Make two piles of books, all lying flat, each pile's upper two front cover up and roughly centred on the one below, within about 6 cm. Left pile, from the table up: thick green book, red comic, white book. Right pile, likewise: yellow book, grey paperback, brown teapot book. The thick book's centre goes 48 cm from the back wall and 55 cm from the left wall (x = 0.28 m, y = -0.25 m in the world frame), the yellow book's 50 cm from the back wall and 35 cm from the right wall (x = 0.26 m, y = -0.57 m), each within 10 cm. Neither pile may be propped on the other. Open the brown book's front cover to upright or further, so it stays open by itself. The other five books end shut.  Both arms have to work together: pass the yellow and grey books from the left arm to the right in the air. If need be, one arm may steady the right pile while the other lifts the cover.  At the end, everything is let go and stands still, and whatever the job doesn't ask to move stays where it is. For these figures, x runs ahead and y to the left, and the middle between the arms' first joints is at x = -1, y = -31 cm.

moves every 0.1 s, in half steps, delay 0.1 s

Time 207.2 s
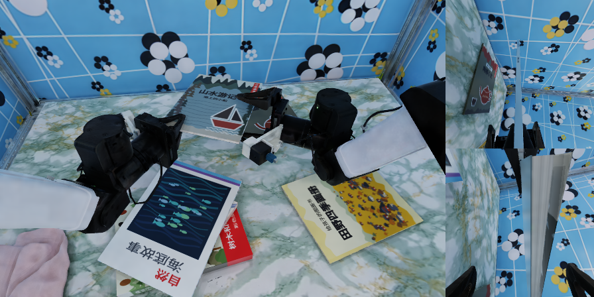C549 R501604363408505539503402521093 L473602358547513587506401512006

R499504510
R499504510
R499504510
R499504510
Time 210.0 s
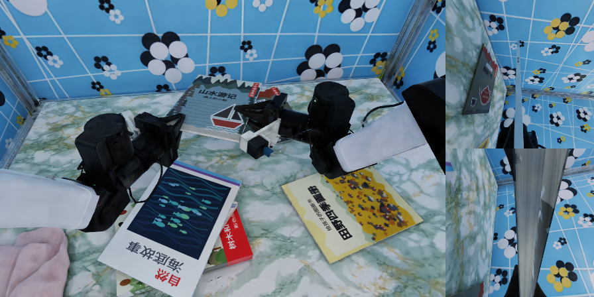C549 R501602366409505541502402517006 L473602359547514587505401513006

R505490494492498503495 L500496500
R505490494492498503495 L502496500
R505490494492498503495 L502496500
R503490494492498503495
R501492494492498503495
R501496494492498503495
R501498494492498503495
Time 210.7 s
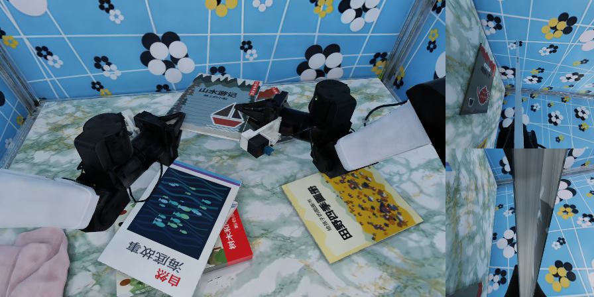C549 R501601366409505541502401517006 L473601359547513587504401512006

R501500494492498503495
R501500494492498503495
R501500494492498503495
R501500494492498503495 L500504500500500502540
R501500494492498503495 L500504500500500502540
R501494494 L498512498496500504540
R498482496516498499495 L496534498486498503540
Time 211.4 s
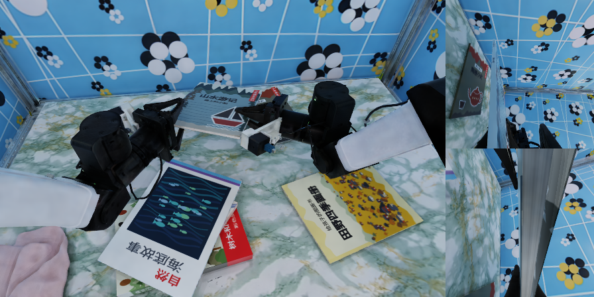C549 R501604366409508541504404529006 L473596359548506587504400505048

R498482498518498498495 L494538497484498505540
R500476502522500498495 L494548497480498504523
R500472504524500498495 L492558495475496506506
R500468504526500498495 L492562495473496506500
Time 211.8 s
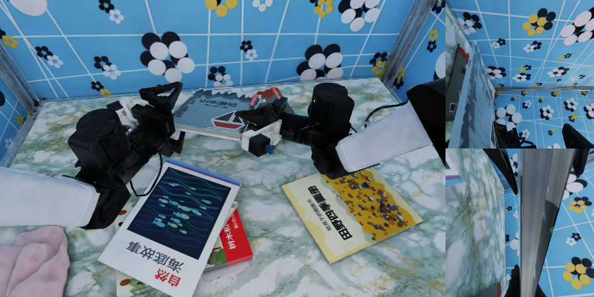C549 R501605365409510539503405532006 L474593360549502587503400500092

R500468504526500498495 L492562495473496506500
R500468504526500498495 L492562495473496506500
R500468504526500498495 L492562495473496506500
R500468504526500500495 L492562495473496506500
R500468504526500500495 L492562495473496506500
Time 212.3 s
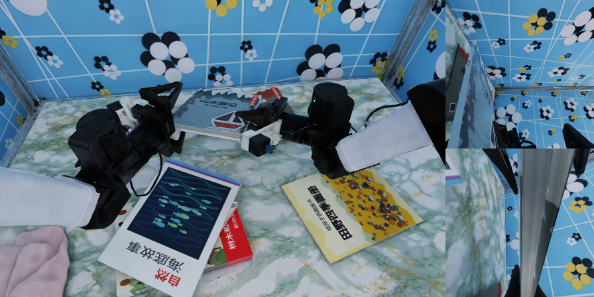C549 R501605365409511539503406533006 L474593360549502587503400500092

R521472486527510494495 L486558481475498506500
R545474468525520490495 L477550464478498504500
R562474455525528486495 L472544451480498504500
R571466464529532485495 L470528449484498503500
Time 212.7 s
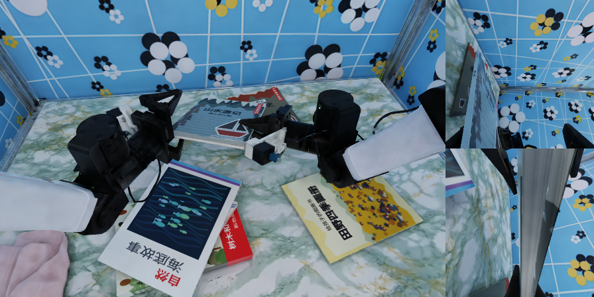C549 R505607359410515541502407536006 L473597357549506587504400505092

R575468471532534483495 L470522449486498503500
R575476473530536481495 L468526451486498503500
R575482471526536478495 L475530466486498503500
R575484471526536476495 L481532482486498503500
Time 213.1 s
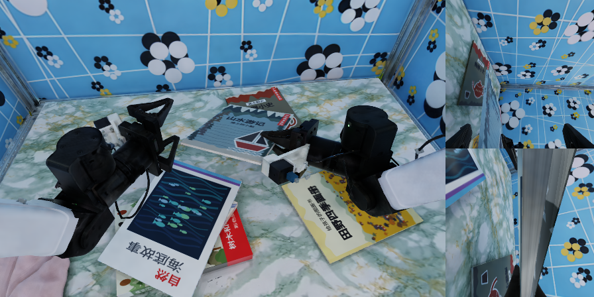C549 R516607349418520554500407536006 L469595349548506587504400505092

R577482471526534476495 L489534493486500503500
R579484471524534476495 L489534493486500503500
R579488471522534476495 L489534493486500503500
R577490471520534474495 L491534493486498503500
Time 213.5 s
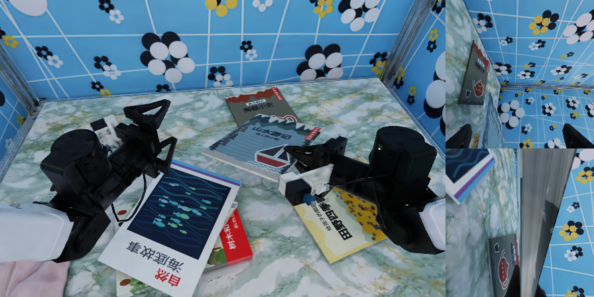C549 R527607340429526565499407536006 L469595348549506587504400505092

R577492469518534474495 L491534493486498503500
R579494467517534471495 L491534493486498503500
R581496467515534471495 L491534493486498503500
R581500465513534471495 L491534493486498503500
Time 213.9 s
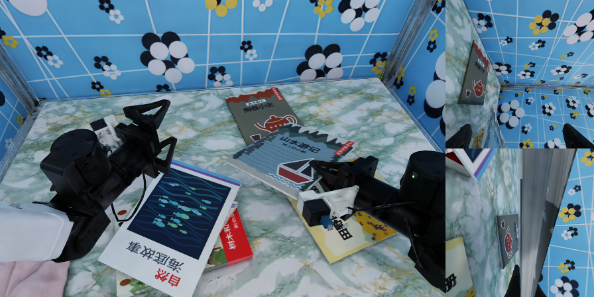C549 R538607331442530576497407535006 L469595348549506587504400505092

R582504463509534471495 L491534493486498503500
R582510461507534468495 L491532493486498503500
R584512459503534468495 L492524497490498501500
R584518457499534468495 L494514499494498501500
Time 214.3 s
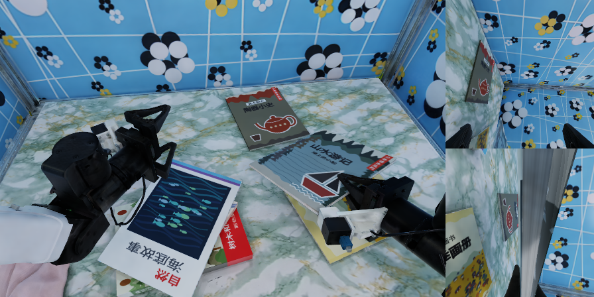C549 R548606322456531584497406533006 L468598348548510587505401509092

R578524459495532467495 L496508500
R563526469495524471495 L496506500
R541538486487514471495 L496506500
R526538496483508470495 L496506500
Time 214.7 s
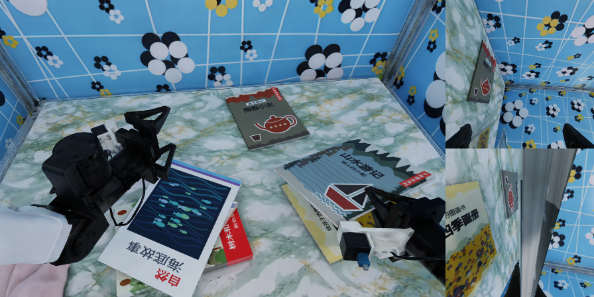C549 R558607316470534589496406534006 L468599347548511587505401510092

R514526503484502473495 L496506500
R511510509490500473495 L498504500
R507490515496498476495 L496504500
R504476520504496478495 L496504500
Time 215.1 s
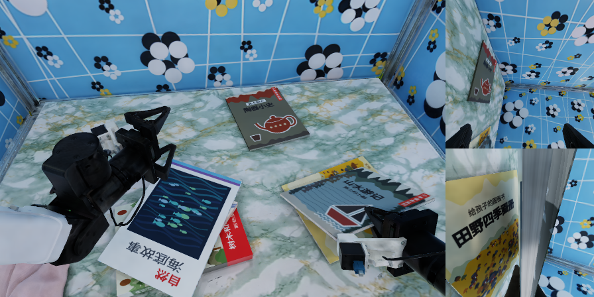C549 R560618313476552582491415551006 L468599347548511587505401510092

R504480518504496480495 L498504500
R505488516506496482495 L498504500
R505494514507496485495 L496504500
R505494512507498485495 L498504500
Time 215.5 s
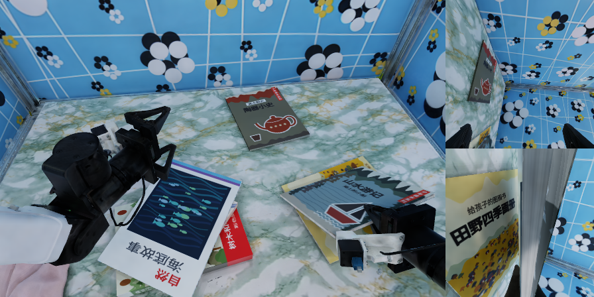C549 R560618314477554581488416553006 L468599347548511587505401510092

R505500512507498485495 L498504500
R505506512507498487495 L498504500
R505504512507498487495 L496504500
R505502510505496486495 L496504500
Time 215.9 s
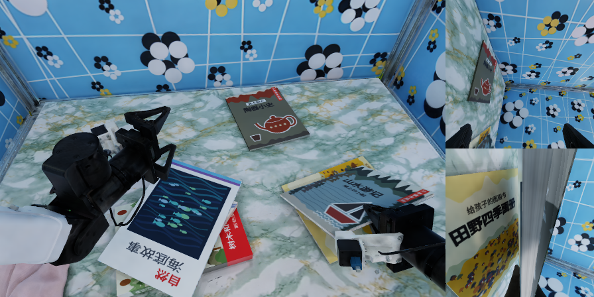C549 R560618314478554581487416552006 L468599347548511587505401510092

R505500509505496486495 L498504500
R505500509503498486495 L496504500
R503500506503496486495 L496504500
R505500509505498486495 L498504500
R505500509505498486495 L498504500
R505500509503498486495 L496504500
R505500507503496486495 L498504500
R505500507503496486495 L498504500
R505500507503496486495 L496504500
R503500506503496486495 L496504500
R503500506503496486495 L498504500
R505500507503496486495 L496504500
R505500507503498486495 L496504500
R505500507503498486495 L498504500
R505500507503496486495 L498504500
R505500507503496486495 L498504500
R505500507503498486495 L498504500
R503500506503496486495 L496504500
R505500507503498486495 L498504500
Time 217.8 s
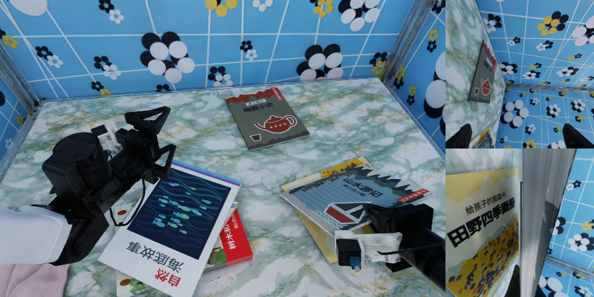C549 R560619315478553582487416552006 L468599347548512587505401510092

R505500507503498486495
R505500507503498486495
R505500507503496486495
R503500506503496488495
R505500507503496486495
R505504509499498486540
R505508509493498487540
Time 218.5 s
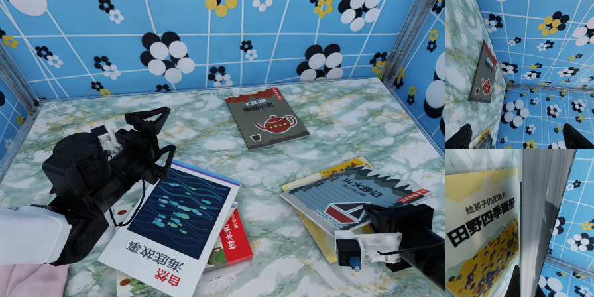C549 R560619315478554581487416552012 L468599347548512587505401511092

R505510509489498487540
R505500512491498487540
R502486518493498489540
R504482522495498490524
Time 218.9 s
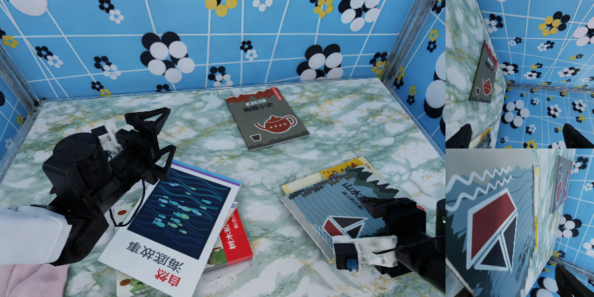C549 R561625313480564574486423563086 L468600347548512587505401511092

R504486524495496490507
R502490526495496490500
R502494526495496490500
R501496528495496491500
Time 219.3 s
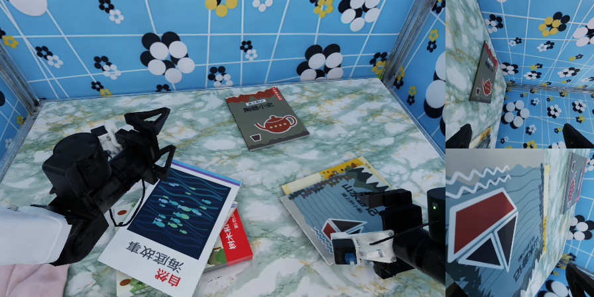C549 R561627313481571568486429569093 L468600347548512587505401511092

R504502526497494492500
R504508526499494492500
R507504515499494492500
R510504497493492489500
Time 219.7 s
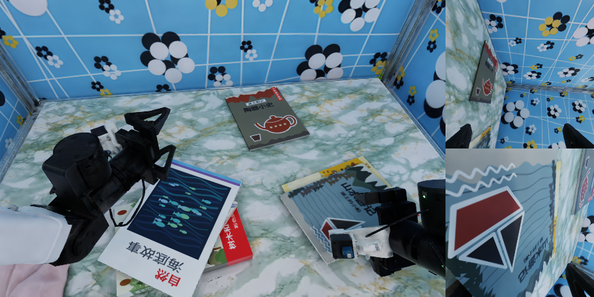C549 R561629315482575563487434574093 L468600347548512587505401511092

R516506481487492487500
R519510472483490484500
R519512466480490482500
R517506469481488484500
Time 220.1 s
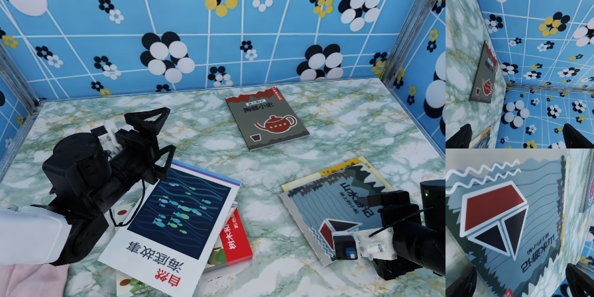C549 R563631312483579558488440579093 L468600347548512587505401511092

R512472481489486485500
R509446489495486488500
R501424508497486492500
R498420520496486498500
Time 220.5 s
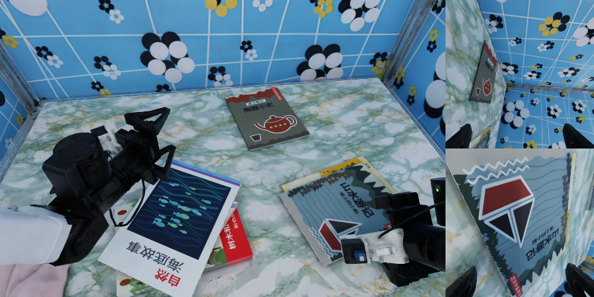C549 R565626309485582555488443581093 L468600347548512587505401511092

R496428524492486499500
R490460543489484507500
R482482563491480513500
R479496582490480519500
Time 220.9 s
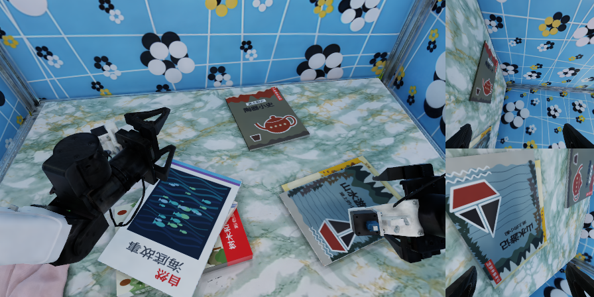C549 R565615314480583553491445583093 L468600347548512587505401511092

R479492572501480514500
R476480584509480517500
R474476592512480521500
R474482606508482525500
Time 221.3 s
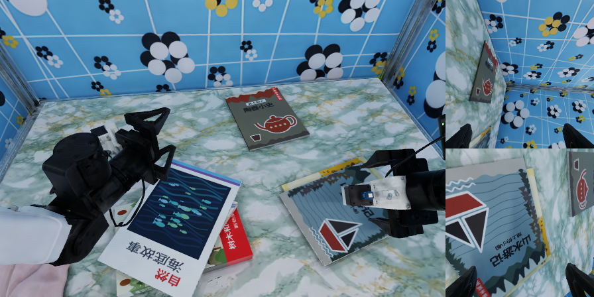C549 R562617323469584544495452588093 L468600347548512587505401511092

R480488587508484519500
R478486584510484519500 L517504518496496500500
R478486588508484523500 L535510537492490499500
R477490602506486527500 L551514555488486499500
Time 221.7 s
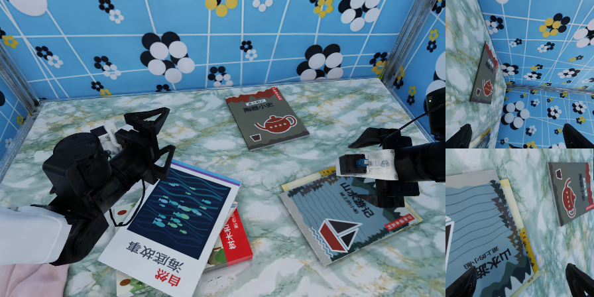C549 R559616335458580542500453588093 L468599348546513588505401512092

R483494583506486521500 L548520546488488499500
R479494578506486521500 L544532544484486501500
R479494582506486525500 L542538548482484500500
R477496598503486528500 L553536559482482500500
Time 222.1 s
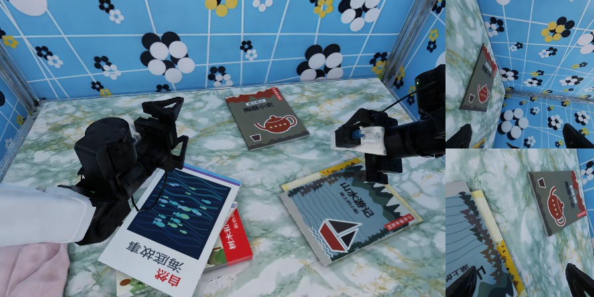C549 R556615347447575540504455589093 L474599355541515590503401516092

R483502577504488522500 L544534546484486501500
R481502575504488522500 L542538544484484503500
R479500578504488524500 L544540546482484502500
R477502596501486528500 L555540555480482502500
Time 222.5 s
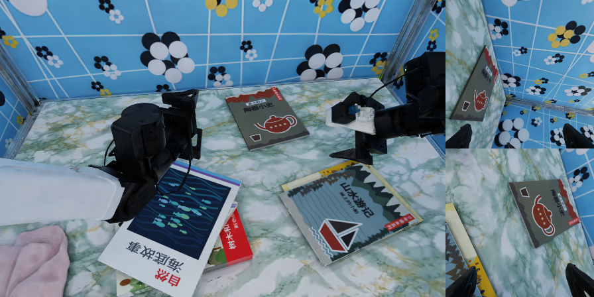C549 R554615360437568538509458590093 L481601363535520592501402521092

R483508573502488522500 L547540540482486502500
R484516567500488524500 L543546540482486502500
R482520567500488526500 L544554542480484502500
R481522583500488528500 L552556549480484502500
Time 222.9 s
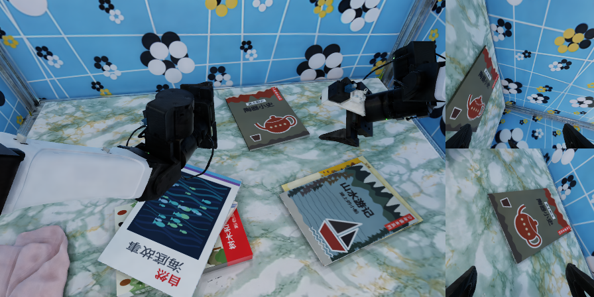C549 R551614372428560536513461591093 L488602371528525593498403526092

R484526563500490522500 L545552536482486504500
R489538537501490516500 L532560521484490505500
R492546519505490510500 L519566512488492505500
R496552518507490507500 L517568510490494505500
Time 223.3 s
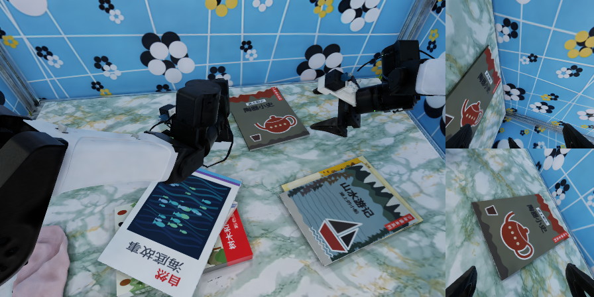C549 R549617381422553533516467593093 L493606377523529593496405531092

R498554518508492503500 L520564506491496505500
R499550516510492501500 L522550506494498503500
R501542516510492501500 L524538506
R499542514510492501500 L522532506
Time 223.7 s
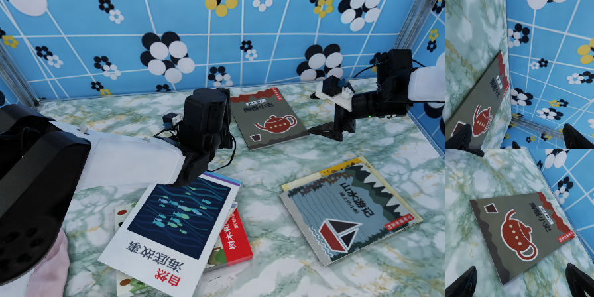C549 R548622382420551532517468593093 L493613377520533592496406534092

R499544512508492501500 L522534506
R499544512510492499500 L522536504
R499542512510492499500 L524536504496500500500
R499538510510492499500 L522530504
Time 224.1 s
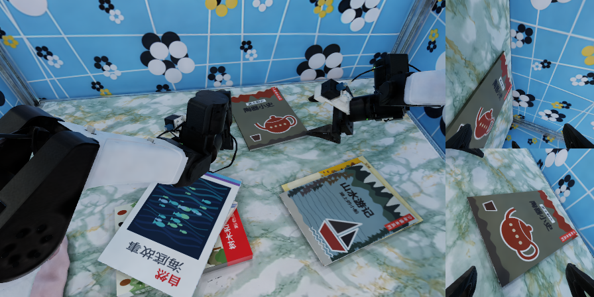C549 R548624383420550532517468593093 L494615378519534592497406535092

R499534508508492499500 L522522504
R499530506508492499500 L520520502
R499528506508492499500 L520520502
R499528506508492499500 L518522500
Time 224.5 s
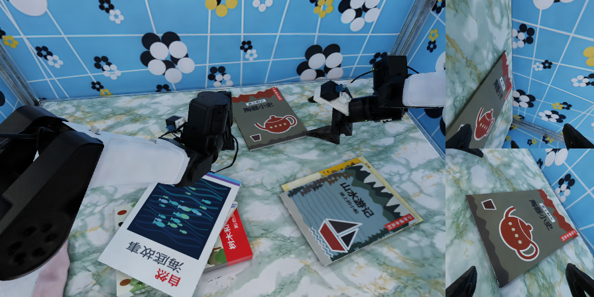C549 R548625383420550532517468593093 L494616378519534592495407535092

R499528506508492499500 L518522500
R499528506508492499500 L518522500
R499528506508492499500 L520522500
R500524504508494499500 L518522500
R502512504508494497500 L516520499
R502500504508496499500 L512516501
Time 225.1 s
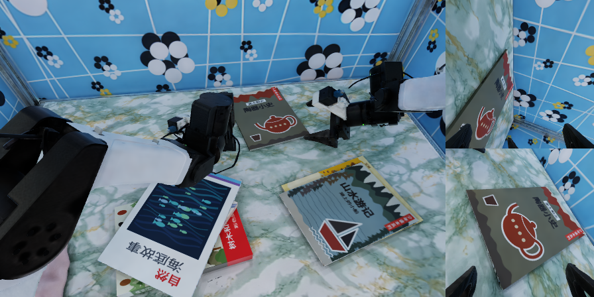C549 R548629383419550531516467593093 L495616378519534592496407536092

R502496504506498499500 L510514501
L510514501
L510516501
L510514501
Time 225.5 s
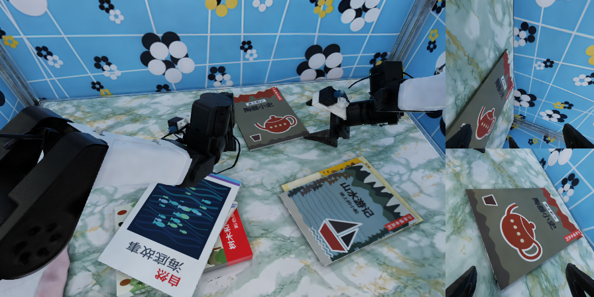C549 R548629384419549531515466593093 L495616378519534592496407536092

L510514501
L510514501
L510514501
L510516501
L510514501
L508508501
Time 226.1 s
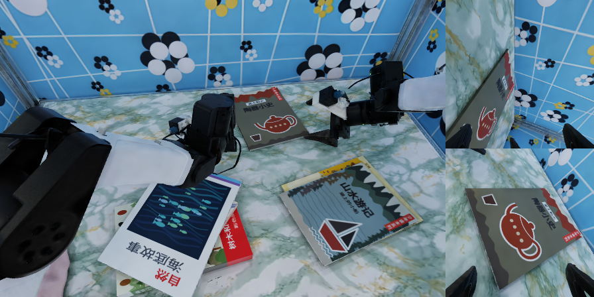C549 R548629384419549531514465592093 L496618378519535592496407536092

L504502500
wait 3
R500510500
R500518500
R500528498
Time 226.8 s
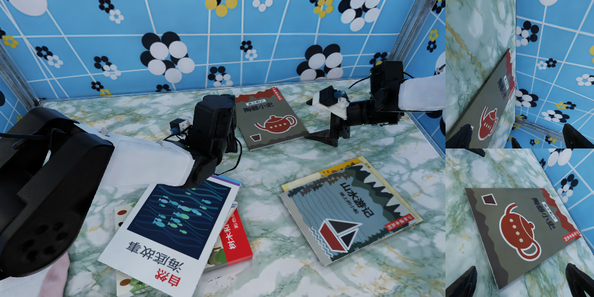C549 R548629384419549532514464592093 L496618378519535592496407536092

R500534498
R500538496
R501538494
R501540490496500498500
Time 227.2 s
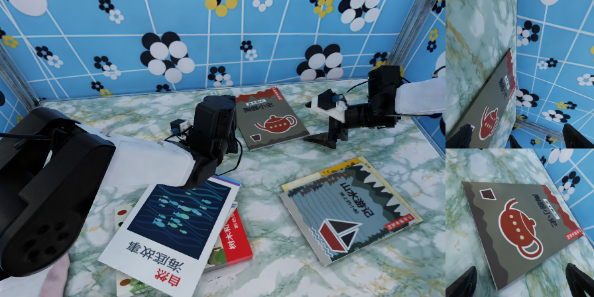C549 R548632385419549532514463592093 L496619378519535592496407536092

R503540486494502495500
R503530488494502495500
R503530488492502495500
R492530495492502495500
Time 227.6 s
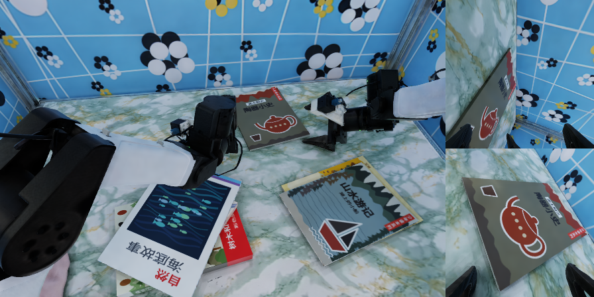C549 R548634385418548532514463592093 L496618378519535592496407536092

R480530504492502495500
R471530511492502495500
R466530519493504493500
R458530520493504491500
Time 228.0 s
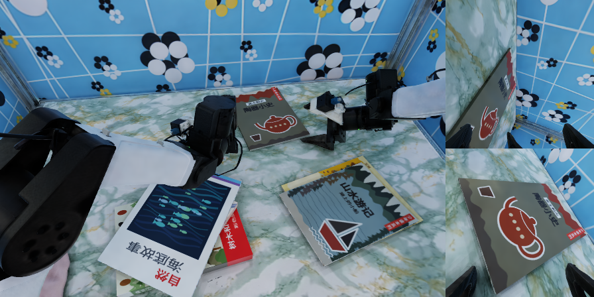C549 R547634386418547532515463592093 L496618378519535592496407536092

R454530520493504491500
R456532520493504493500
R456532522493506493500
R456530522493506491500
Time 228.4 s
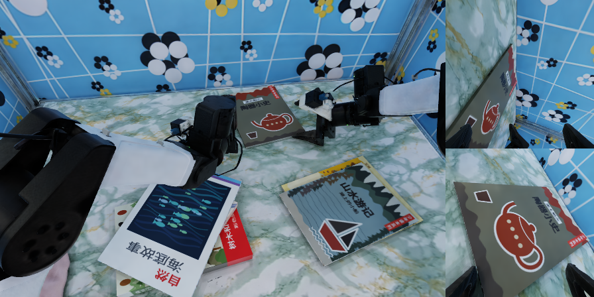C549 R541634390418547532514463592093 L496618378519535592496407536092

R456532522493506491500
R456532524493506491500
R456532524493506491500
R458532522493506491500
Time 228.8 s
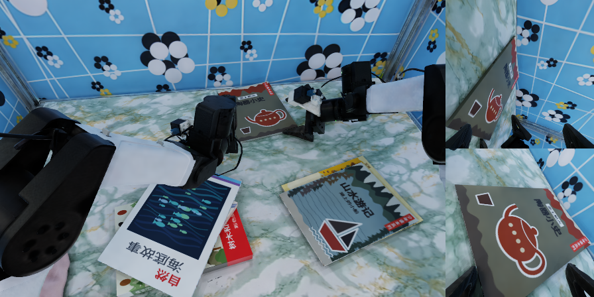C549 R535634395418548532514462592093 L496618378519535592496407536092

R458532522493506493500
R472530524497508492500
R488528525499508490500
R499526530503510486500
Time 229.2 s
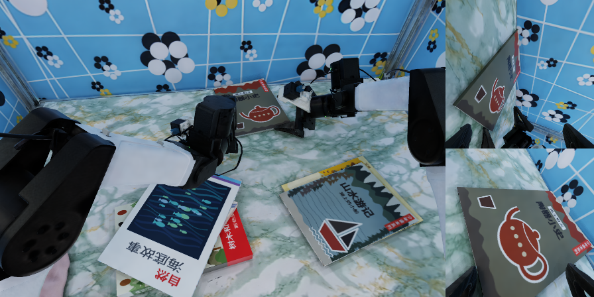C549 R531634397418548532514463592093 L496618378519535592496407536092

R507522539509512485500
R507516539513512485500
R505510539515512485500
R504498541517512485500
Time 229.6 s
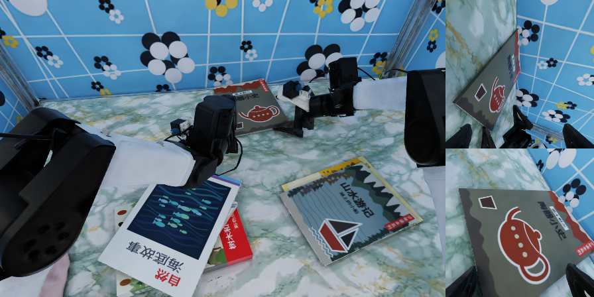C549 R530634398417548530514466593093 L496618378519535592496407536092

R504486541519510488500
R502476542519510488500
R502464544521510488500
R502454544521510490500
R502442544525508492500
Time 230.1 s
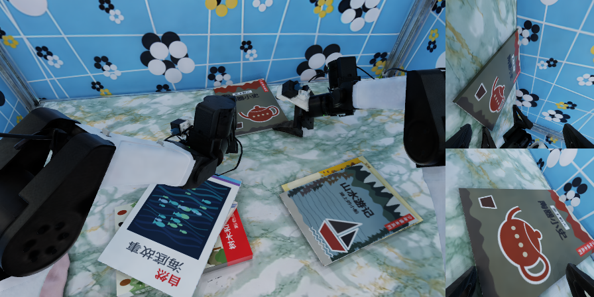C549 R530634398418549530514467593093 L496618378519535592496407536092

R502430544525508492500
R502420544525508492500
R500410544527508492500
R502402544527506494500
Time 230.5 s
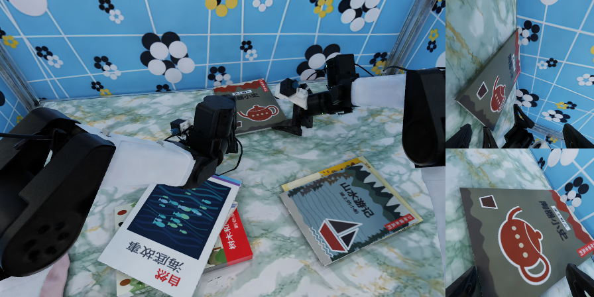C549 R529633398419550529514468594093 L496618378519535592496407536092

R502394544529506495500
R502386544531506495500
R502392544533506495500
R502398542533506495500
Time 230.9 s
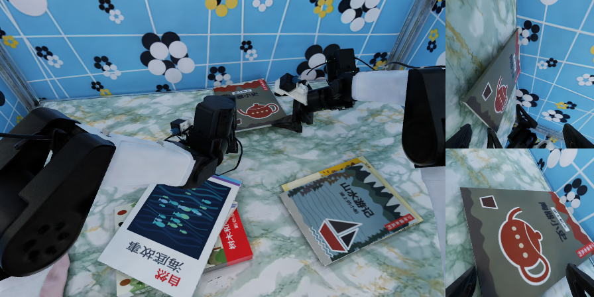C549 R529631398419551528514471595093 L496618378519535592496407536092

R502402542535506495500
R502402542535506495500
R502404542535506495500
R502404542535506495500
R502404542535506495500
R502404542535506495500
R502404542535506495500
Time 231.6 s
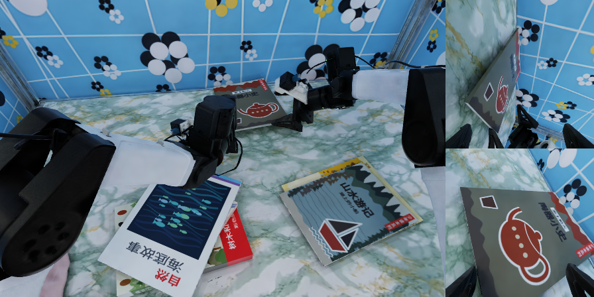C549 R529630398419551528514471595093 L496618378519535592496407536092

R502408542535506495500
R504418541533506495500
R506426541531506495500
R508430541531506495500
